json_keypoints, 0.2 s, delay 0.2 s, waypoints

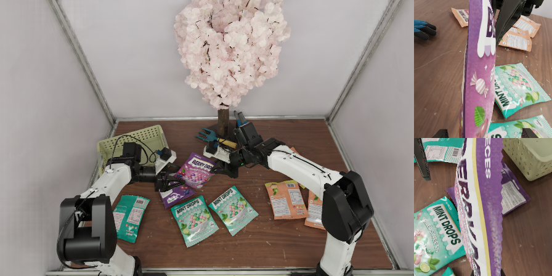R 337 47 172, 4 77 -63, 99 -9 -5, 12. L 314 164 167, 15 -92 -36, -96 -23 17, 56. Camera -112 52 882, 64 2 -76, 0 -100 -2
{"right": {"points": [332.2, -45.3, 247.7, 321.0, 48.8, 172.4, 352.8, 45.9, 170.9]}, "left": {"points": [295.5, 274.8, 211.0, 277.3, 155.8, 174.0, 350.6, 173.2, 160.9]}}

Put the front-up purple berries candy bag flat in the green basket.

{"right": {"points": [331.6, -45.4, 248.2, 327.0, 48.4, 172.8, 346.9, 46.5, 171.9]}, "left": {"points": [299.0, 263.8, 212.4, 287.7, 144.8, 175.0, 356.2, 163.2, 164.5]}}
